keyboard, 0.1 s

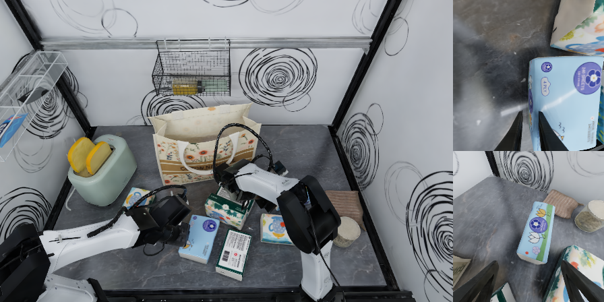R 167 753 463, 72 57 39, 48 0 -88, 84. L -139 818 332, 22 92 31, 96 -15 -25, 23. Camera 879, 0 77 64, 100 -1 0

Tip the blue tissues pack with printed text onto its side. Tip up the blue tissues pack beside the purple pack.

L> a3 w1 x1
